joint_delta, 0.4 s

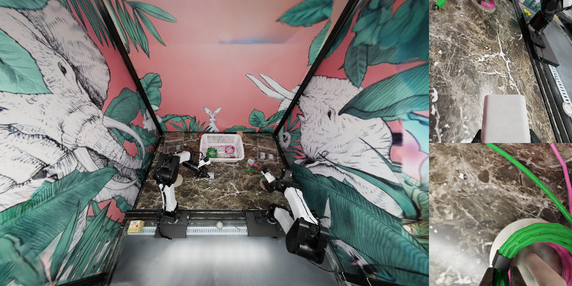R joints -18 52 24 -39 -19 -42, 200 -310 61, 44 20 -87, 44 -90 2, 14. L joints -11 113 66 -63 65 78, 246 93 100, -33 -86 -39, -85 9 51, 35. Camera -119 63 900, 63 -1 -77, 0 -100 2

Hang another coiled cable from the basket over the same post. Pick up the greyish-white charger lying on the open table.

R505515467542507509492 L500500500500498500483
